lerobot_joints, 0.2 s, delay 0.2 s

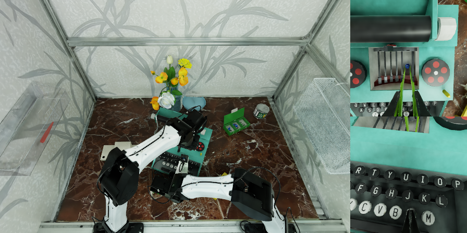R joints 72 123 82 -44 47 83, 239 41 38, 72 -17 -68, -22 -97 0, 0. L joints -42 110 94 -53 -8 -21, 343 18 129, 34 -15 -93, -36 -93 2, 20. Camera -79 74 873, 61 0 -79, 0 -100 0
{"right_j1.pos": 72.3, "right_j2.pos": 122.6, "right_j3.pos": 82.4, "right_j4.pos": -44.3, "right_j5.pos": 46.9, "right_j6.pos": 82.6, "right_grip.pos": 0, "left_j1.pos": -41.8, "left_j2.pos": 109.7, "left_j3.pos": 93.9, "left_j4.pos": -52.7, "left_j5.pos": -8.1, "left_j6.pos": -20.5, "left_grip.pos": 21}

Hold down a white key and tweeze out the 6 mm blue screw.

{"right_j1.pos": 72.2, "right_j2.pos": 123.0, "right_j3.pos": 82.9, "right_j4.pos": -45.3, "right_j5.pos": 45.4, "right_j6.pos": 82.8, "right_grip.pos": 0, "left_j1.pos": -41.8, "left_j2.pos": 109.6, "left_j3.pos": 94.3, "left_j4.pos": -53.3, "left_j5.pos": -8.3, "left_j6.pos": -20.5, "left_grip.pos": 15}
